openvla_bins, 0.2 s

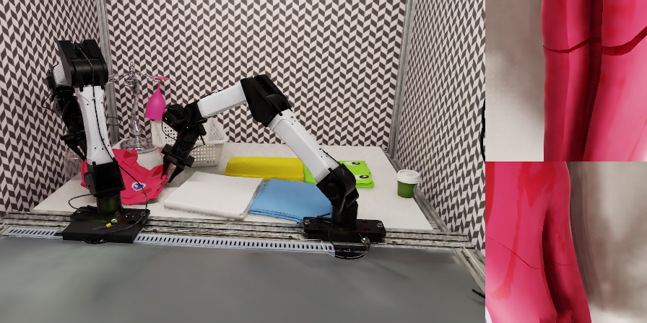R -238 49 1321, -49 83 28, 87 47 15, 17. L -476 -10 1291, 26 94 23, 90 -15 -41, 15. Camera 541, 0 -94 -34

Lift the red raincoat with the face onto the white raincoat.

128 128 128 128 129 128 0 128 128 127 127 129 128 0
